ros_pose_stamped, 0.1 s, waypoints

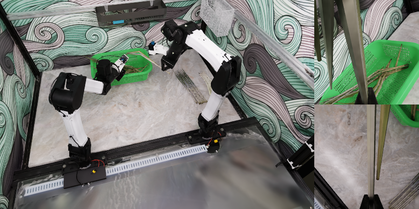R 260 -147 272, 24 32 -92, 79 -62 -1, 6. L 441 45 198, 83 -53 -17, -53 -65 -55, 3. Camera -509 94 929, 63 -17 -75, -26 -97 0
right_pose: {position: {x: 0.2603, y: -0.1471, z: 0.2720}, orientation: {x: -0.881, y: -0.428, z: -0.178, w: 0.092}}
right_gripper: {position: 0.0058}
left_pose: {position: {x: 0.4407, y: 0.0451, z: 0.1978}, orientation: {x: -0.639, y: 0.421, z: -0.643, w: 0.009}}
left_gripper: {position: 0.0033}

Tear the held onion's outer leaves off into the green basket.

right_pose: {position: {x: 0.2646, y: -0.1610, z: 0.2547}, orientation: {x: -0.879, y: -0.433, z: -0.181, w: 0.090}}
right_gripper: {position: 0.0034}
left_pose: {position: {x: 0.4664, y: 0.0458, z: 0.2407}, orientation: {x: -0.576, y: 0.485, z: -0.648, w: 0.116}}
left_gripper: {position: 0.0017}
